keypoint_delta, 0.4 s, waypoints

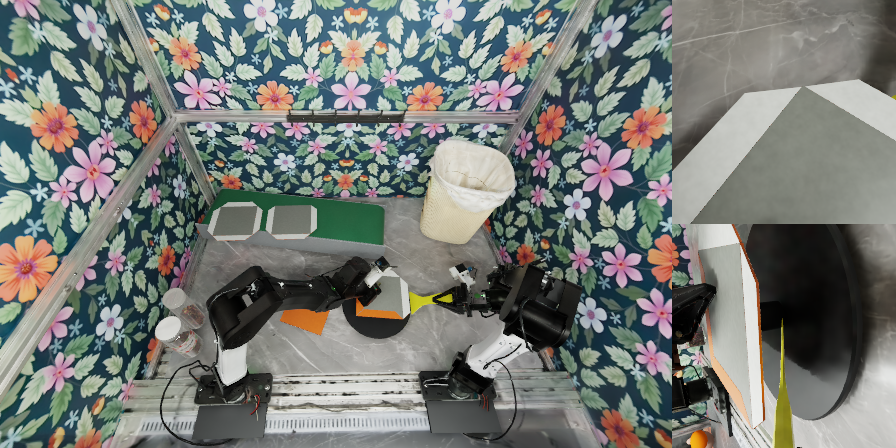R 315 797 360, -86 47 20, 47 88 -5, 7. L 141 809 419, 68 61 41, 52 0 -85, 0. Camera 898, 1 77 64, 100 -1 0

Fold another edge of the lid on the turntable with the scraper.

R491493500496484502486473504 L501509498495505499495505499
